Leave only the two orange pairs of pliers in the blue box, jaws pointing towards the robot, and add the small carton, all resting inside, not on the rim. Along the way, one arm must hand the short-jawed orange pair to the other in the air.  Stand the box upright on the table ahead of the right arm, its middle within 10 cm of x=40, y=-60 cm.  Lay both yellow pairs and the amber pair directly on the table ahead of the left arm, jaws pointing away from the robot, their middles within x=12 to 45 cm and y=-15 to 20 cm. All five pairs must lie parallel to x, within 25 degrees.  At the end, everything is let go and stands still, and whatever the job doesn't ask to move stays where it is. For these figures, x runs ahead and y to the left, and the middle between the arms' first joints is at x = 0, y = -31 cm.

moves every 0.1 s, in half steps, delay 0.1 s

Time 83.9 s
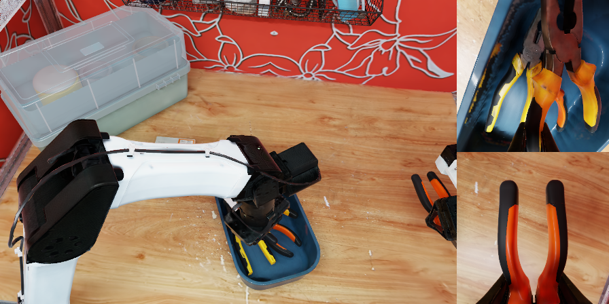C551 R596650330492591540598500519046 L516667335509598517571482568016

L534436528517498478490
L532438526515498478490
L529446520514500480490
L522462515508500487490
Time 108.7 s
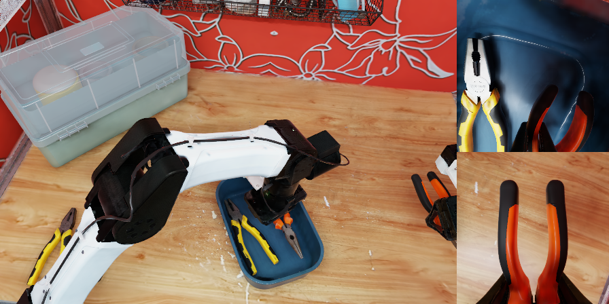C551 R596650330492591540598500519046 L522675346496599514584496555013

L491532505507498507490
L491532505507498507490
L488526504507498507490
L488520504507498507490
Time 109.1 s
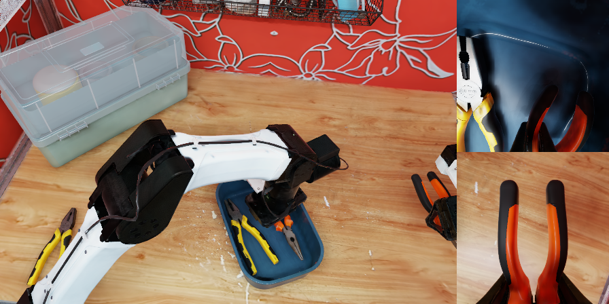C551 R596650330492591540598500519046 L523677347496599514583496555013

L488514504507498507490
L488514504507498509490
L486514502507498509490
L486512502507498509490
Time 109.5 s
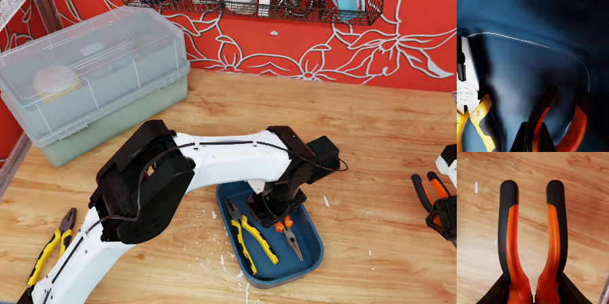C551 R596650330492591540598500519046 L523678347496599514583496555013

L488510502507498507490
L490506503505498505490
L494504503
L496502502
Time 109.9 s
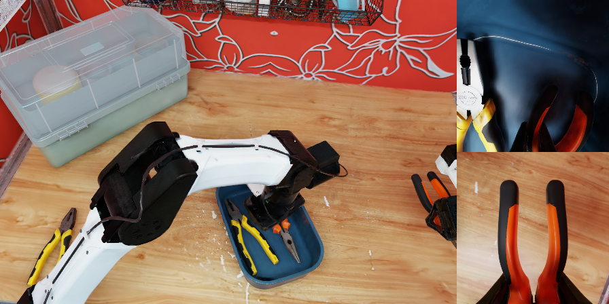C551 R596650330492591540598500519046 L522679347493598516583497555013

hold
hold
hold
hold
L502500500500500498514
